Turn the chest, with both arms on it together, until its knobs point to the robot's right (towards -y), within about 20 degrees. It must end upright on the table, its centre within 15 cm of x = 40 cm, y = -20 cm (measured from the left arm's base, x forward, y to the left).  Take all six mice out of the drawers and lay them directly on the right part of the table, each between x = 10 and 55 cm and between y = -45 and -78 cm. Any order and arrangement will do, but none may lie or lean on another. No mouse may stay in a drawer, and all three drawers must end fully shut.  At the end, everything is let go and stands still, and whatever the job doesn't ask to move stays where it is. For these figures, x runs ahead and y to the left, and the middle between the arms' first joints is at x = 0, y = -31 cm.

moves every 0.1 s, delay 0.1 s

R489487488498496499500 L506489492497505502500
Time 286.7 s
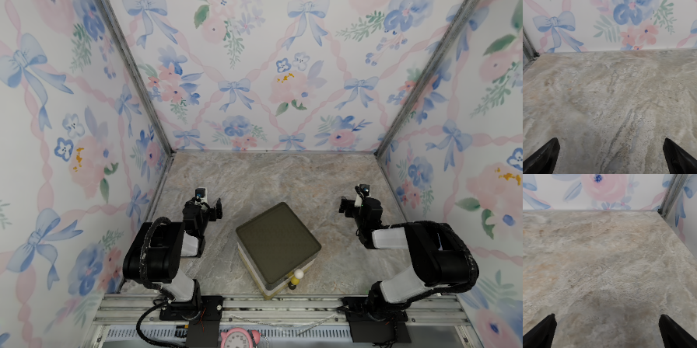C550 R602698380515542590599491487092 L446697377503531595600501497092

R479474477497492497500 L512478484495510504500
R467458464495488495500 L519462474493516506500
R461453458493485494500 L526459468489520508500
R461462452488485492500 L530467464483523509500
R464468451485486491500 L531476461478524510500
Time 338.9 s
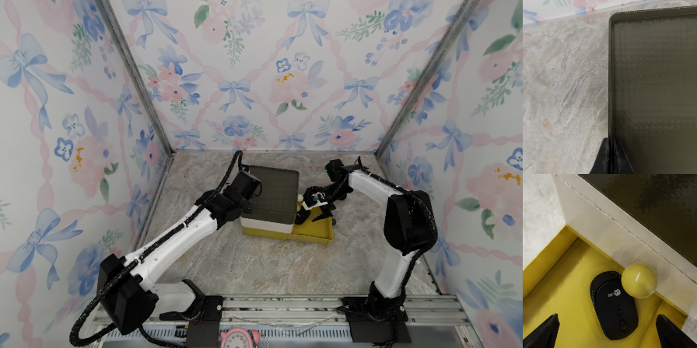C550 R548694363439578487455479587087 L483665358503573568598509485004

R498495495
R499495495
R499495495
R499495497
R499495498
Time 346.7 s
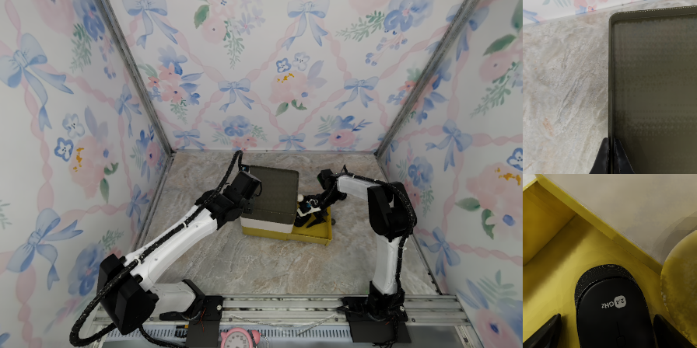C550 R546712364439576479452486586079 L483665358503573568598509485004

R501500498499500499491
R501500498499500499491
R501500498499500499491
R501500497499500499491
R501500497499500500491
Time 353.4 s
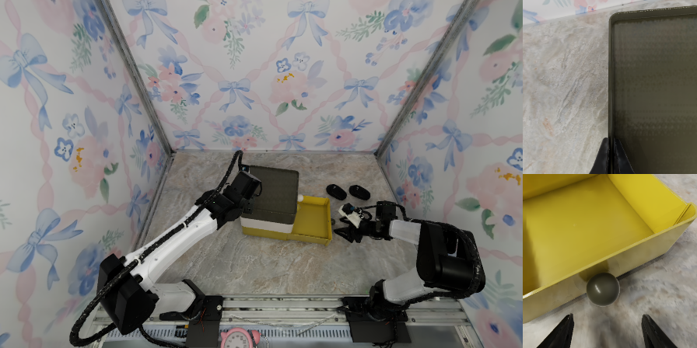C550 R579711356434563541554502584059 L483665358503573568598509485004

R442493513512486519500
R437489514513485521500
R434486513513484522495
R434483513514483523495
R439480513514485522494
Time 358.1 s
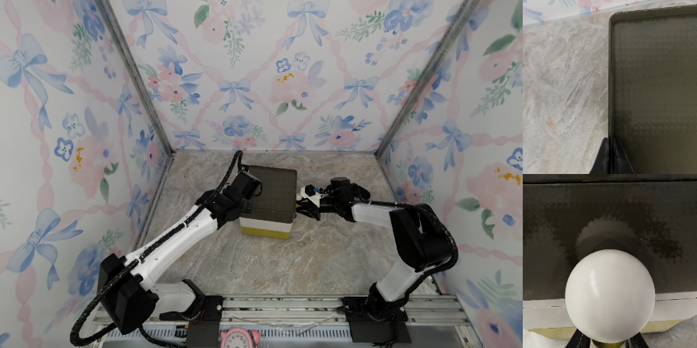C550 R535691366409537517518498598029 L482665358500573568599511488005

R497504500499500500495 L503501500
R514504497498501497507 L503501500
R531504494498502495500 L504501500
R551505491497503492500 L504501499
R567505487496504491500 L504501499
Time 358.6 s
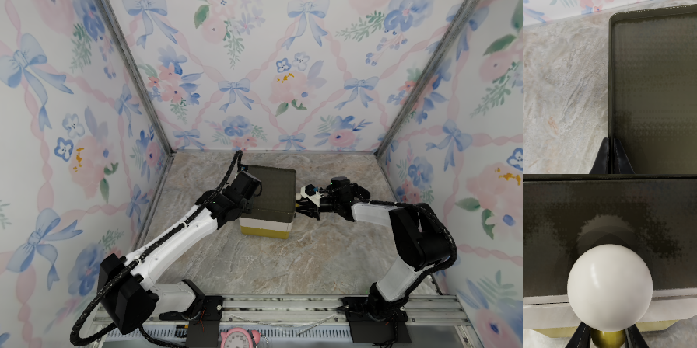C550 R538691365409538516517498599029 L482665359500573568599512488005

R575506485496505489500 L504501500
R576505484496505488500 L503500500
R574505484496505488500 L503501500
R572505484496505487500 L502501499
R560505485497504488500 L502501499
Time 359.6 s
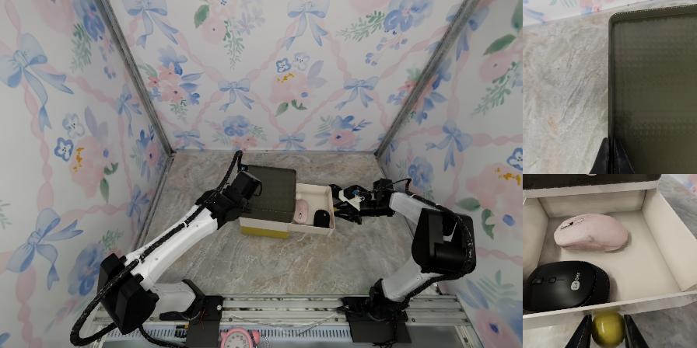C550 R573691361417552521524499597029 L482665359500573568599512488005

R510504493499501497500 L502501499
R509504493 L502501499
R507504493 L502501499
R505504493 L502501499
R503503494 L502501499
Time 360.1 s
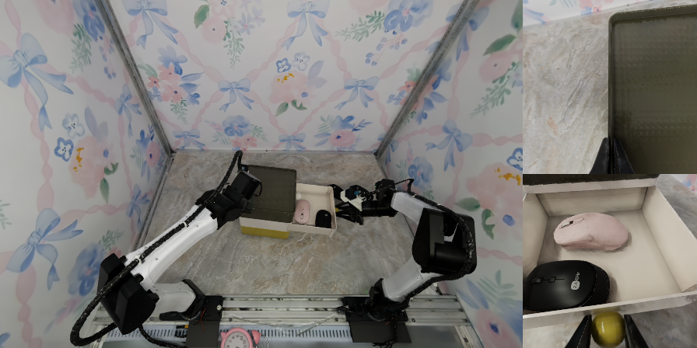C550 R575691361418552522524498597029 L482665359500573569599512488005

R503503494 L502501499
R502503495
R502503496
R501503497
R501503498
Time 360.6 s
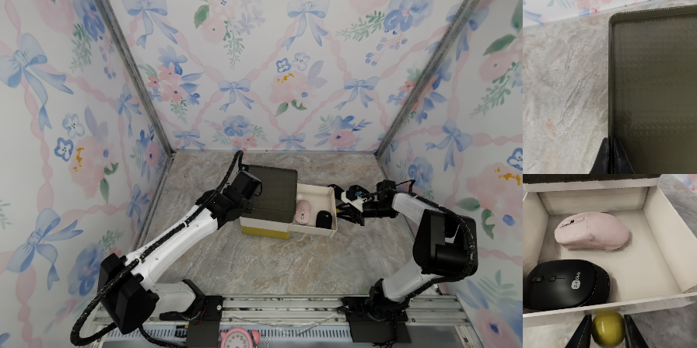C550 R576691360418553522524497597029 L483665359501573569598511486005

R500503498
R500503499
R500503498
R500503498
R500503499
R500503499
R500502499
R500502499
R500502499
R500502499498500500517
R500502499498500500517
R498497501500499503510
R494489507504499506500
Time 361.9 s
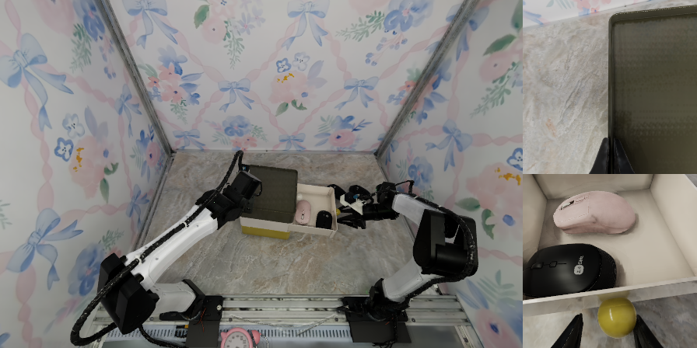C550 R578695357422560519525502597045 L483665359501573569598511486005

R494486509506499506500
R494486509506499506500
R503472508504503506500
R512460505502507505500
R513451503496516503500
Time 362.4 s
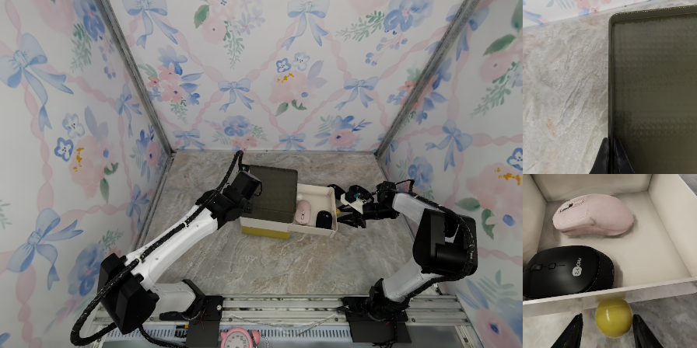C550 R579692359422558522528501596045 L483665359501573569598511486005

R508447498491523502500
R495453496487528501500
R489463497484532499500
R477479498481534499510
R470493500480537499510
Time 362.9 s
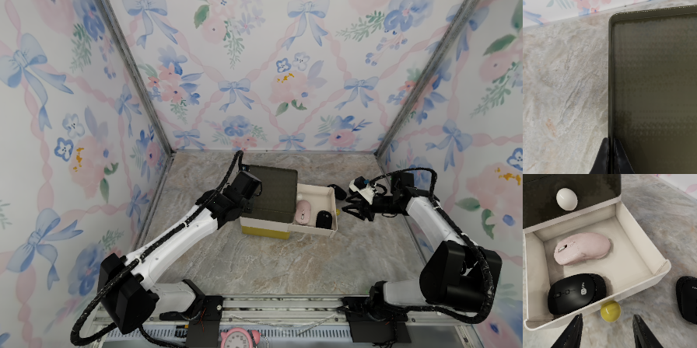C550 R577673357431562537554510583050 L483665359501573569598511486005

R468500503480540499511
R470500508482543498506
R473497511485545497510
R474495513487546496507
R475491515489546496509
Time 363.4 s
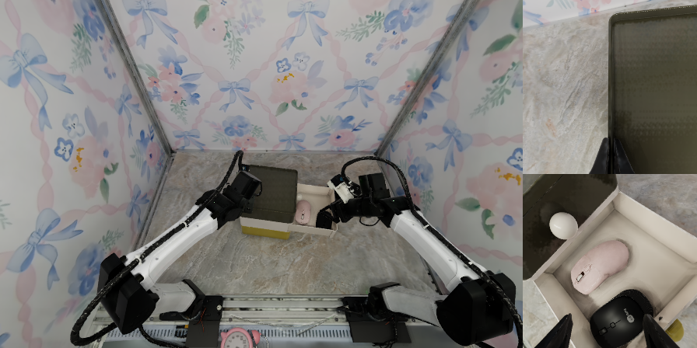C550 R558676352450577540581525553067 L483665359501573569598511486004

R476487518491546497506
R482495517492542497505
R488503514492538497500
R496505512495531498500
R498502511498525498500
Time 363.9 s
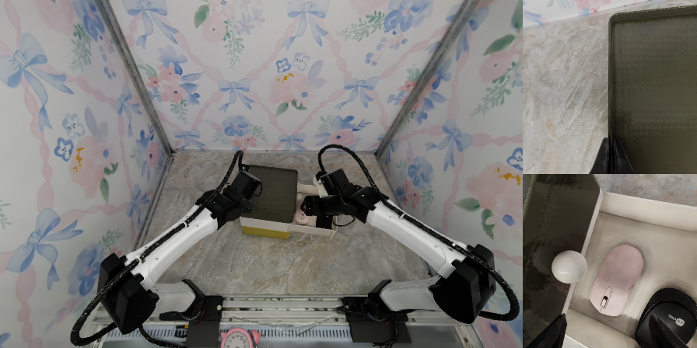C550 R547676355473586542596524513074 L483665359501573569598511486004

R501497509501518499500
R501492509503512500500
R502491509505507501500
R501491509505505500500
R500492508505503500500
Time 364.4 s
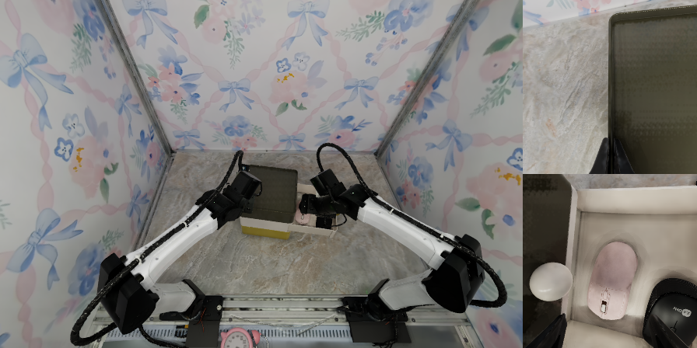C550 R547678355479588542597523499074 L483665359501573569598511486004

R500491508505503500500
R499492507505502500500
R498494506504501501500
R498496504503500501500
R498497503
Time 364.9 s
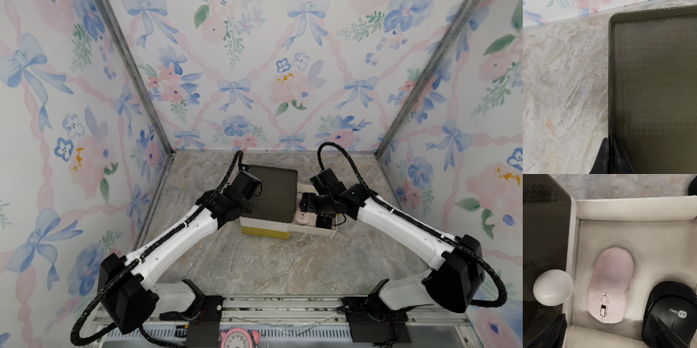C550 R547676357481587546597522497074 L483665359501573569598511486004

R499497502
R499498501
hold
hold
R499513500496499502495
R498524501492498504495
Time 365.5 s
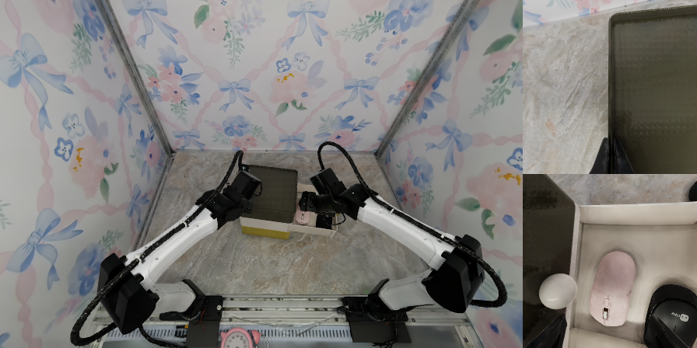C550 R547676358480586547597523498072 L483665359501573569598511486004

R497526500492497504500
R497534498492497502500
R495534496493497501500
R494531497495497501500
R495527498496498500500
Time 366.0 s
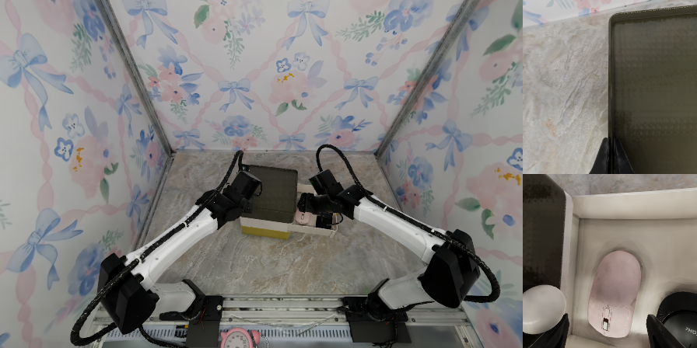C550 R545683359477587543596527497070 L483665359501573569598511486004

R495523497496498500500
R496521497496498500500
R498522497496499500500
R498523497497499500500
R498522498
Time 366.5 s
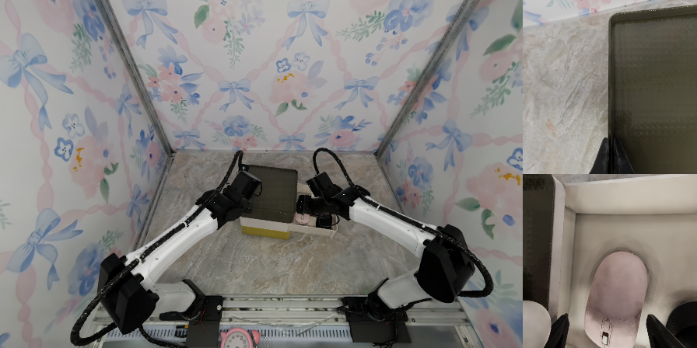C550 R544687359476588542596527498070 L483665359501573569598511486004

R498522498
R499519497
R500516497
R501514497
R501513497497500499500
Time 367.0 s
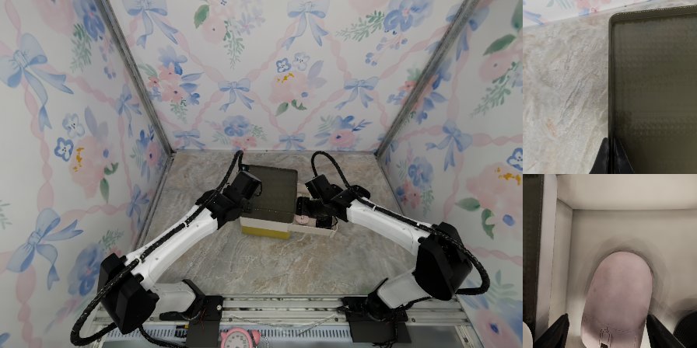C550 R543689360475587542596528498070 L483665359501573569598511486004

R501513497497500499500
R501513497497500499500
R501511497
R501507497
R501503497
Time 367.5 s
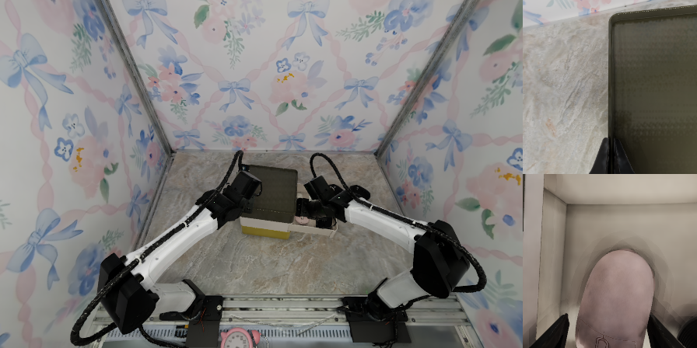C550 R543692360476588540596527498070 L483665359501573569598511486004

R501501497
R501501497
R501500498
hold
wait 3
R500500499500500500495
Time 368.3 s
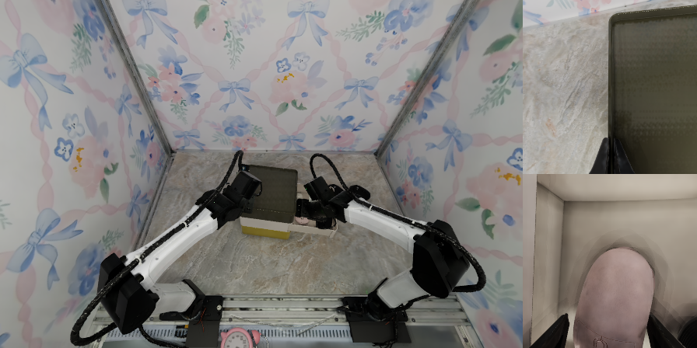C550 R543693359476589540596527498070 L483665359501573569598511486004

R500500499500500500495
R500500500500500500491
R501499500500500500491
R501499500500500500491
R500500499500500500495
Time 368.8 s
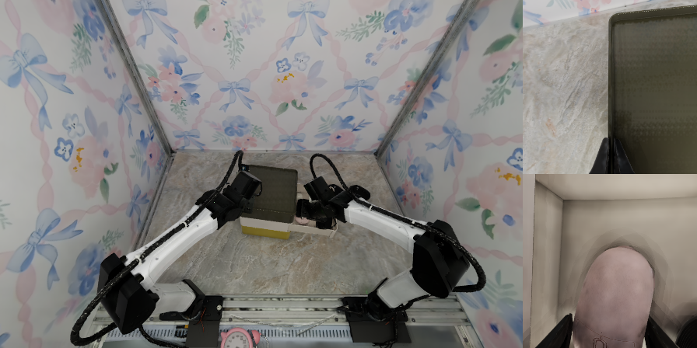C550 R543693359476589540596527498062 L483665359501573569598511486004

R500499499500500500495
R510489495500500500495
R521478490500500500506
R521456489
R516437493
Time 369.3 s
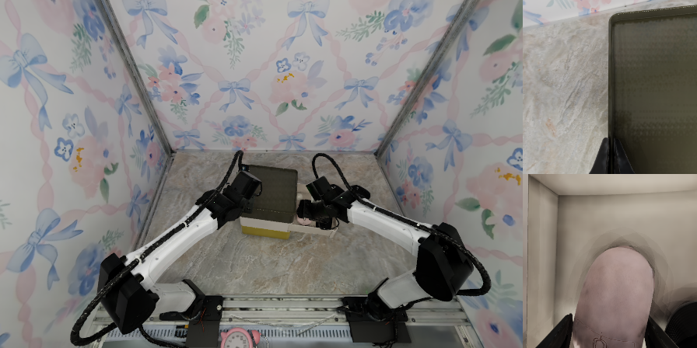C550 R548689356477589538596527496062 L483665359501573569598511486004

R526438502
R541446507502498500500
R566470507
R574485506499496498500
R572499507500494499500
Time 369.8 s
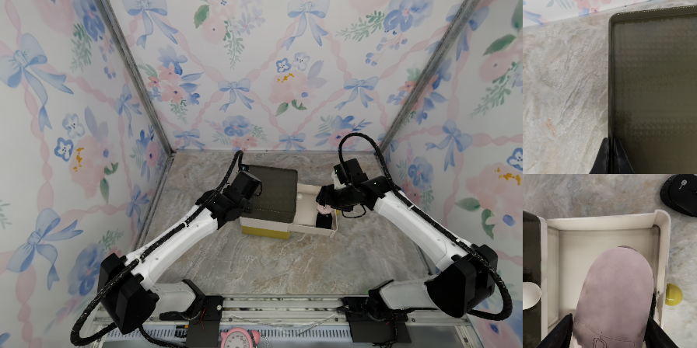C550 R568672360479589540596527490062 L483665359501573569598511486004

R567508508502491500500
R553530506503490500500
R541547506503489501500
R527560509505489501500
R519563516507490501500
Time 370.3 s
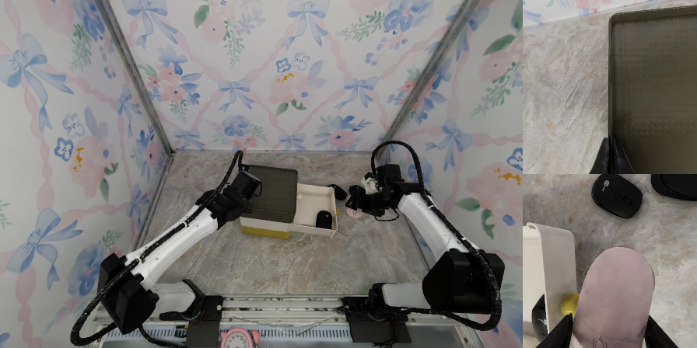C550 R593688358479592534596526489062 L483665359501573569598511486004

R510558520509492501500
R505551522511494500500
R501534523512495500500
R500523523512496500500
R501512522511497500500
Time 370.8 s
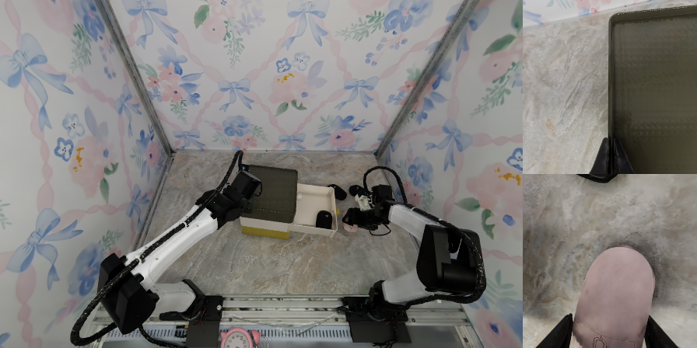C550 R596711358477592533596527494062 L483665359501573569598511486004

R500507518509497501500
R500504514507498501500
R500505510504498501500
R500499507503498501525
R499494506502498501525
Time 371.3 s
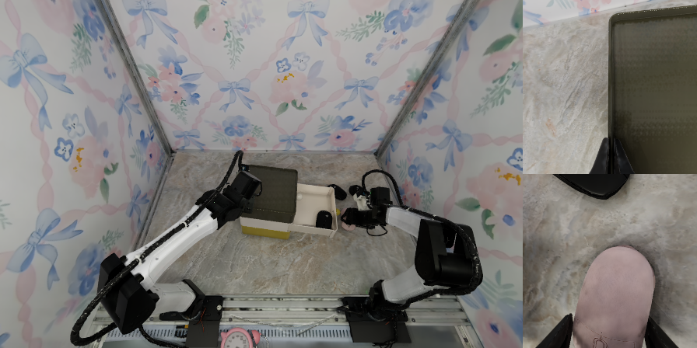C550 R596713362477589538596527496072 L483665359501573569598511486004

R499494505502498501515
R499494505
R500494506
R500494506
R500494506
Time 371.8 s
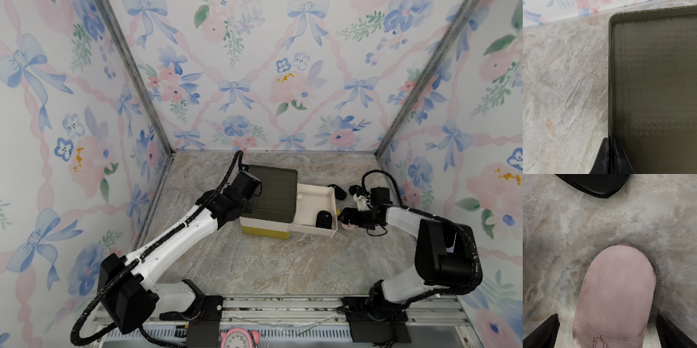C550 R596713362476589538596527496087 L483665359501573569598511486004

R500494506
R500495505
R500497502
hold
hold
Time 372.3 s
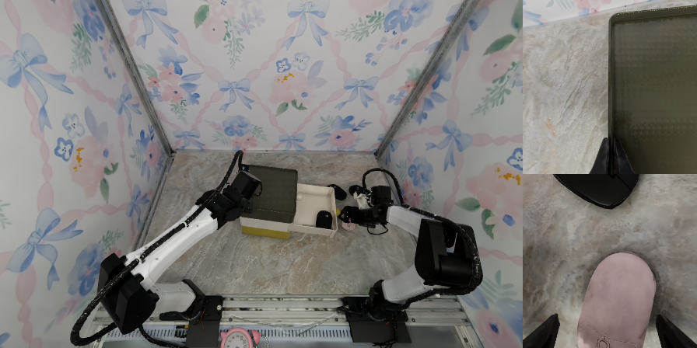C550 R596711363475589539596528498087 L483665359501573569598511486004

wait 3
R500481500
R500462500
R496440500499502497500
R491430498497503494500
R481434490491505489500
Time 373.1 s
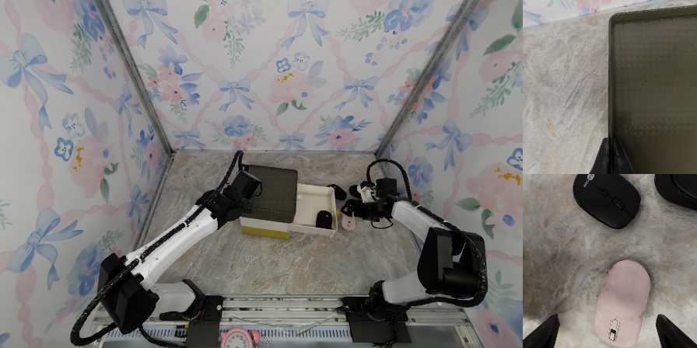C550 R595693367477587544597526500087 L483665359501573569598511486004

R473443482485508484500
R465458475481512479500
R463467472480515475500
R459490471479518474495
R459507471480519472495
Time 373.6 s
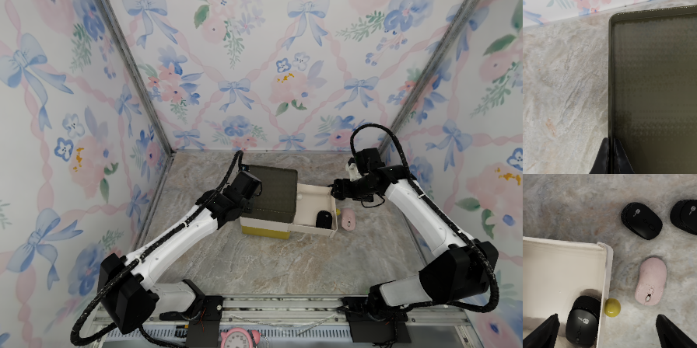C550 R573668364493593535600508498085 L483665359501573569598511486004

R467518475484518475491
R474519482489517479491
R487516491495514484494
R493513497499511488500
R501509499500508491500
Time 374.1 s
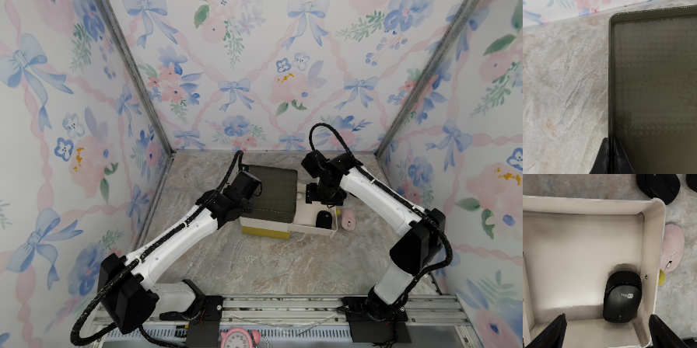C550 R556674358514597520599489487074 L483665359501573569598511486004

R504506501501506493500
R505504502501504494500
R505504502501503494500
R505505502500502494500
R505505502500502494500
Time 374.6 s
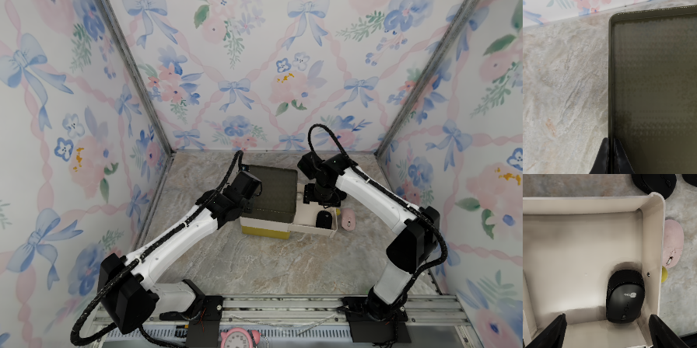C550 R556674358516597520598488483074 L483665359501573569598511486004

R504504501500501495500
R503503500500501496500
R502501500
hold
hold
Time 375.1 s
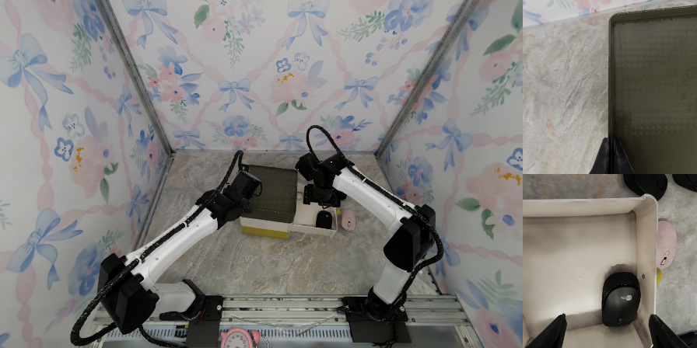C550 R557675359521596520597483482074 L483665359501573569598511486004

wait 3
R502511500
R505522499500499499500
R509531498499499497495
R510532499500499496495
R514524502501499493500
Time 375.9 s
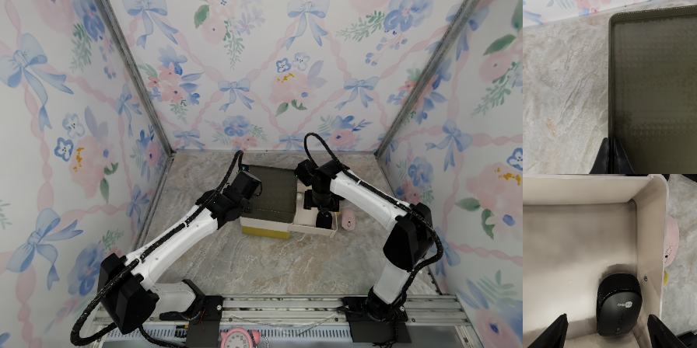C550 R559684357525595516596478482070 L483665359501573569598511486004

R520520502501499490500
R519519502501499492500
R518523501500499494500
R511523502500499498500
R507521502
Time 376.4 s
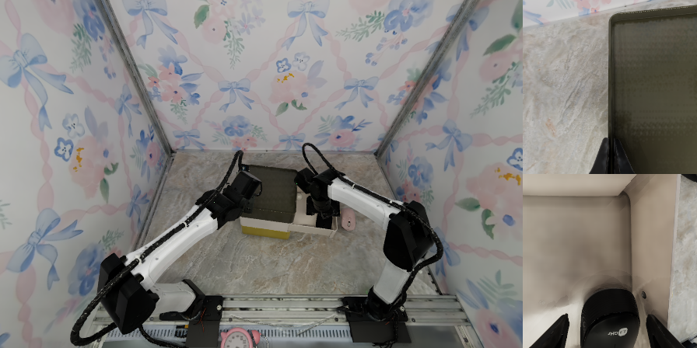C550 R564691357531593518594472483069 L483665359501573569598511486004

R504518502501499504500
R502516501502499508500
R494509501502499511500
R488506501501500512500
R487505500499500510500
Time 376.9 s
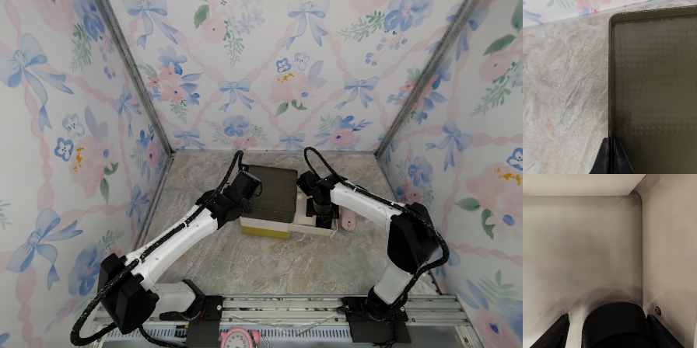C550 R563694358526594521596478482069 L483665359501573569598511486004

R487504494497498509500
R488503490495497509500
R489502487493497508500
R491502487493497508500
R491501485493497507500
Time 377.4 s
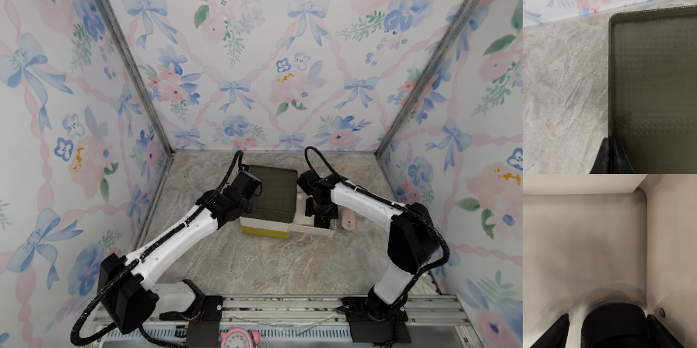C550 R561694358522595520597481483069 L483665359501573569598511486004

R492500484492496507500
R493500481491496507500
R493499480490495506500
R494499481491496505500
R496498484493496505500
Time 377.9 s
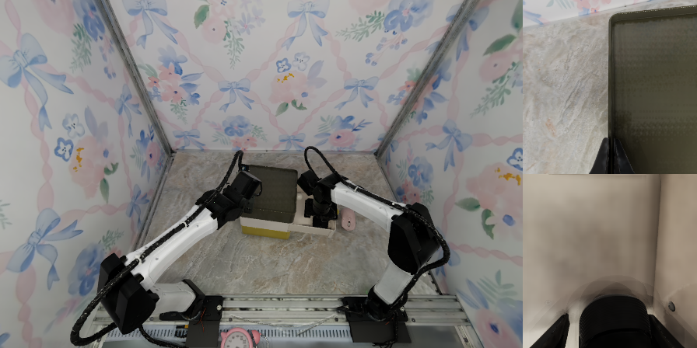C550 R560695355518597515598484485069 L483665359501573569598511486004

R496498487495497504500
R497498489496497503500
R497498489496498503500
R497498489496498503500
R497498489496498503500
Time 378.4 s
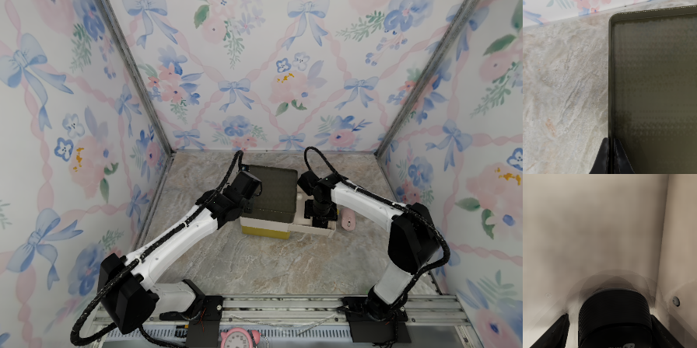C550 R559695354517598513598485486069 L483665359501573569598511486004

R498498491497498503500
R499498495
R500498498
hold
R501501501
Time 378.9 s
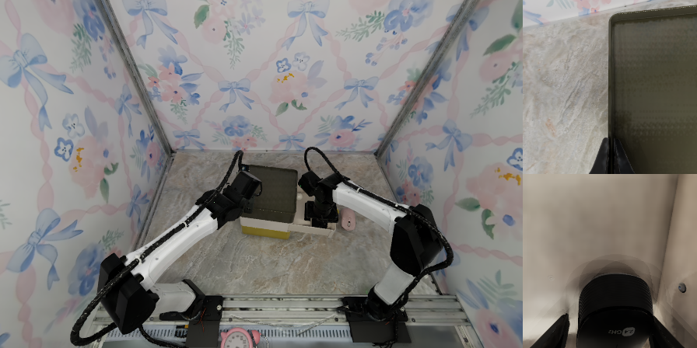C550 R559694351514599510599488489069 L483665359501573569598511486004

R501501502
R501501502
R500500503
R500500503
R500500503
R501500502
R501500502
R501500502501500499495
R501500501501500499495
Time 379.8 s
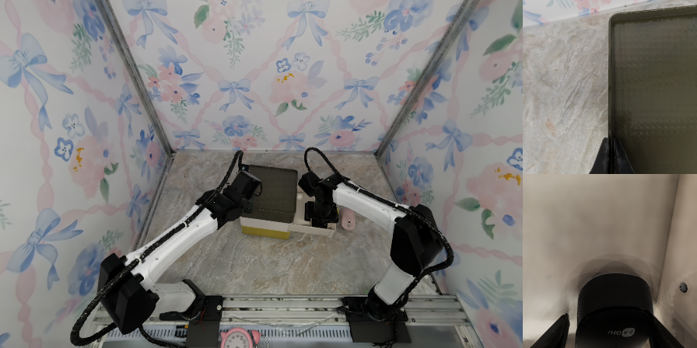C550 R559694351514599510599487489067 L483665359501573569598511486004

R501500501501500499491
R501500501500500499491
R501500500500500500491
R500500500500500500491
R500500500500500500495
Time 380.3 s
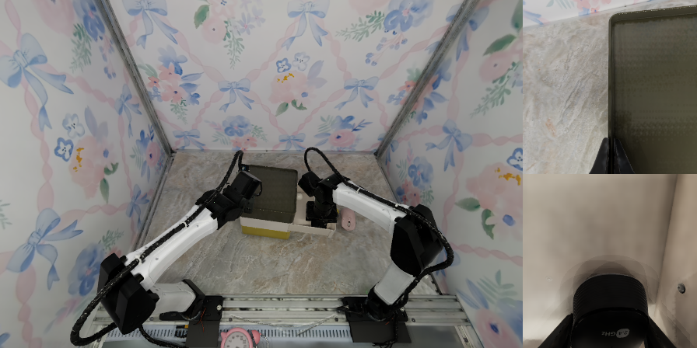C550 R559694351514598510599487489060 L483665359501573569598511486004

R500500500500500500495
R505486503500500500495
R508472507500500500506
R507449507
R505431505
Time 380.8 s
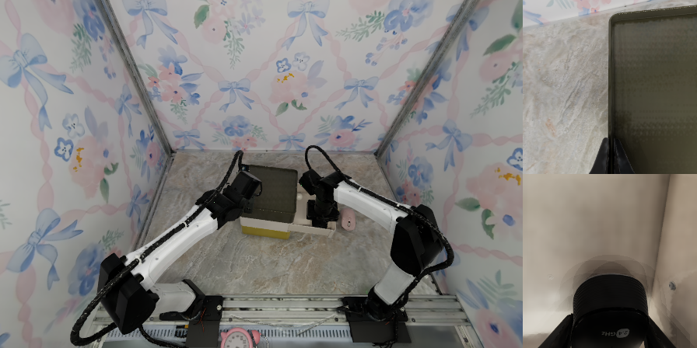C550 R560688354513598511599488488060 L483665359501573569598511486004

R521436502499495499500
R539449499497490498500
R563477500494484496500
R572492504495479497500
R569511508497474498500
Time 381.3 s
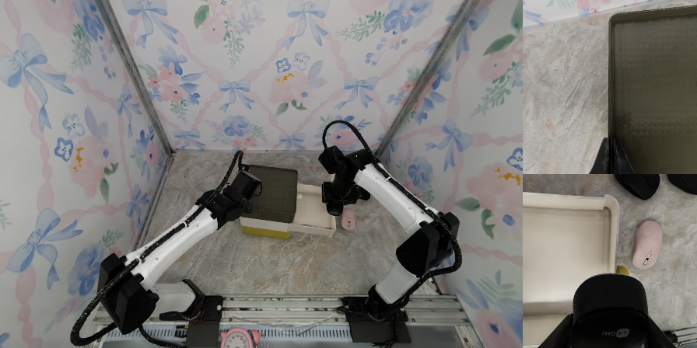C550 R576670358514598513599487495060 L483665359501573569598511486004

R562526511498470500500
R552538516499467502500
R548542522502467503500
R547543526504467504500
R547542529505467504500
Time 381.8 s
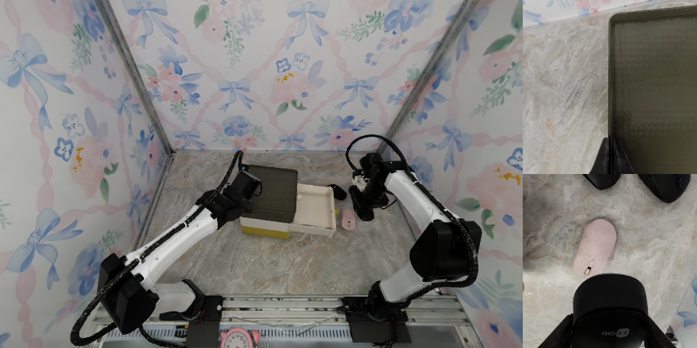C550 R604685358512599509596486524060 L483665359501573569598511486004

R544545530506468504500
R541552529504469504500
R526555523504475504500
R514552521504481504500
R502541517505487504500
